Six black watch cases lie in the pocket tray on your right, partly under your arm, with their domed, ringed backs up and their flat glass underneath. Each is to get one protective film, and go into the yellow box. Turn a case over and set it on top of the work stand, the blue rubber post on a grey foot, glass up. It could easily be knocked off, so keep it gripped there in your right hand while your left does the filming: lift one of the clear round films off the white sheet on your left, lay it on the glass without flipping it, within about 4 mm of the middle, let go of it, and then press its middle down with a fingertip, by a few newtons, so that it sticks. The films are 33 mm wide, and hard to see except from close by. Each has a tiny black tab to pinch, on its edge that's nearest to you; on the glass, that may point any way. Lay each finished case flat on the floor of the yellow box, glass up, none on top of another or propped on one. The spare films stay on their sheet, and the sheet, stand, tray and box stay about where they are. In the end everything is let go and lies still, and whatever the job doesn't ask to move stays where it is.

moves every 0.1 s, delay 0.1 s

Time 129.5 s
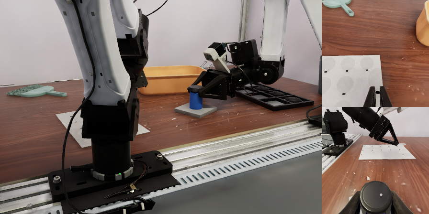C518 R526550438414516451451501587039 L477548432471559575590490543007

L540482496497525505500
L540480496498526505500
L540479496498526505500
L540478496498526504500
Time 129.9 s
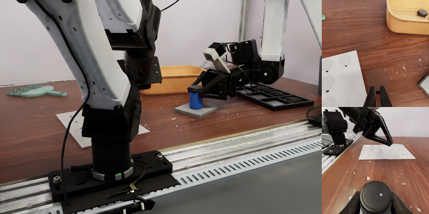C518 R526550438414516451451501587039 L490544431489561578598494518007

L541477496499526504500
L542477495499526504500
L542478495499527504500
L541477495500527504500
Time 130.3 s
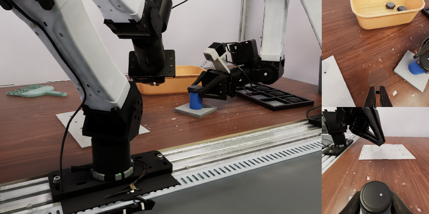C518 R526550438414516451451501587039 L503540429508564576600496492007

L541477496500527503500
L541482503500527503500
L539485511501527503500
L535489520502525502500
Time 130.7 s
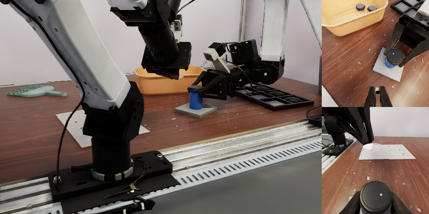C518 R526550438414516451451501587039 L514537428526567570594498467007

L531489524504523500500
L526485527507520498500
L520481524509515497500
L515484519509511497500
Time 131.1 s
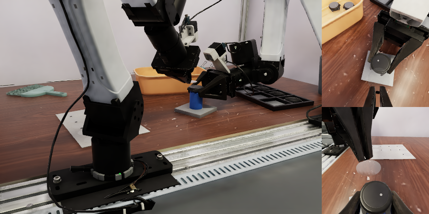C518 R526550438414516451451501587039 L522540432538571560586498448007

L512488515509508497500
L508491514508505498500
L506494513507504498500
L504497511506503499500
